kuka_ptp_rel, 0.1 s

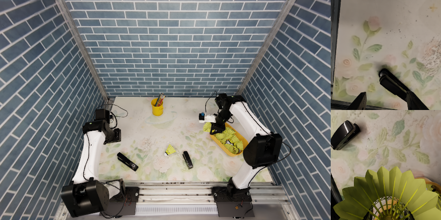R joints 8 102 97 -87 -13 -66, 306 -222 183, -7 23 -97, 96 -26 -13, 39. L joints 10 70 67 -69 0 0, 247 348 189, 30 5 -95, 17 -99 0, 52. Camera -122 62 883, 64 0 -77, 0 -100 0

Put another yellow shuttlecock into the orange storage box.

R: PTP_REL {A1 -6.20, A2 -0.34, A3 -1.36, A4 0.75, A5 -1.27, A6 -5.39}
R: GRIP(0.0)
L: GRIP(52.6)
